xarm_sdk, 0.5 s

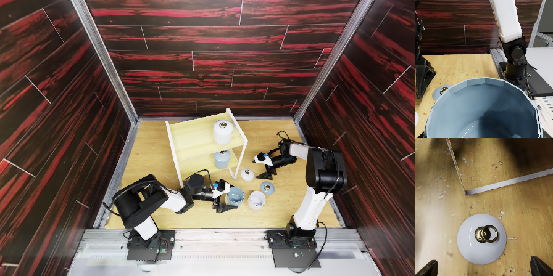R 320 -203 56, 0 77 -64, 100 0 -1, 86. L 137 -53 148, -10 -99 -11, -100 10 2, 75. Camera -114 59 876, 62 0 -78, 0 -100 0
right.set_servo_cartesian([320.0, -203.2, 56.4, -179.2, -49.9, 89.3])
right.set_gripper_position(841)
left.set_servo_cartesian([136.7, -53.5, 147.8, 171.9, -83.9, -87.4])
left.set_gripper_position(737)

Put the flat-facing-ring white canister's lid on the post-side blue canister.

right.set_servo_cartesian([316.0, -175.0, 34.5, -179.0, -49.8, 89.4])
right.set_gripper_position(850)
left.set_servo_cartesian([136.7, -53.5, 147.9, 172.5, -84.0, -88.1])
left.set_gripper_position(568)
